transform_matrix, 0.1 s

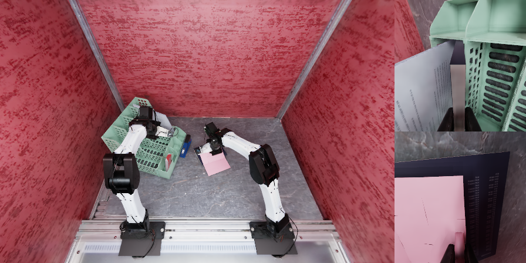R 427 -39 50, 28 12 -95, 89 33 30, 8. L 486 279 161, 55 -16 -82, -78 24 -57, 10. Camera -120 64 894, 64 -1 -77, 0 -100 1
right matrix: -0.347 0.895 0.281 0.427 0.938 0.327 0.118 -0.039 0.014 0.304 -0.953 0.050; gripper: 0.008
left matrix: -0.286 -0.784 0.551 0.486 -0.958 0.236 -0.161 0.279 -0.004 -0.574 -0.819 0.161; gripper: 0.010

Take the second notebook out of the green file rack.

right matrix: -0.388 0.846 0.365 0.489 0.922 0.359 0.147 -0.018 -0.007 0.394 -0.919 0.040; gripper: 0.000
left matrix: -0.286 -0.786 0.549 0.477 -0.958 0.236 -0.161 0.280 -0.003 -0.572 -0.820 0.177; gripper: 0.000
